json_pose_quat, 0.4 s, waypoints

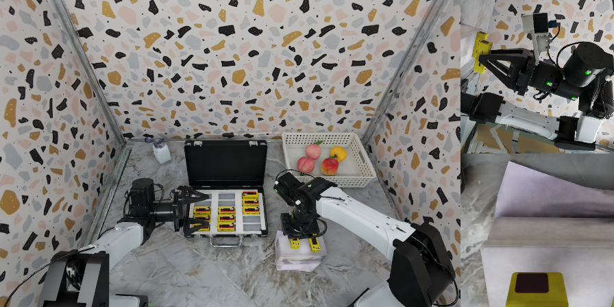R 220 -150 111, 0 0 -100, 4 -100 0, 24. L 258 125 200, 10 -99 -7, 36 -3 93, 94. Camera -126 47 873, 67 0 -74, 1 -100 0
{"right": {"position": [0.220, -0.150, 0.111], "rotation": [0.001, -1.000, -0.021, 0.002], "gripper": 0.024}, "left": {"position": [0.258, 0.125, 0.200], "rotation": [0.676, 0.713, 0.166, -0.090], "gripper": 0.094}}

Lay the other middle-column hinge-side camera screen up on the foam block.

{"right": {"position": [0.219, -0.151, 0.096], "rotation": [0.002, -1.000, -0.019, 0.002], "gripper": 0.014}, "left": {"rotation": [0.676, 0.713, 0.165, -0.089]}}
